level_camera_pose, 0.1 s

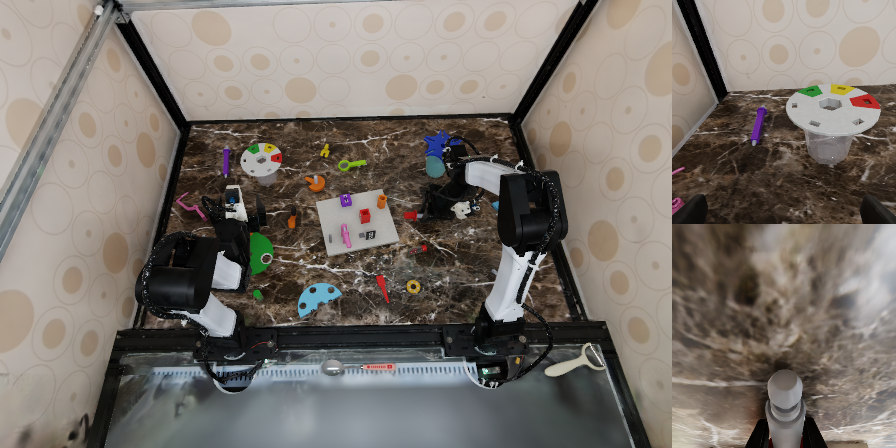R 242 908 509, -38 93 0, 0 0 -100, 23. L -277 803 502, -16 16 97, 98 13 14, 93. Camera 923, -2 88 47, 100 2 0
R560727377462593500500500400023 L431701376484516597598513514093

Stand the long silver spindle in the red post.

R561727377464593499500500400000
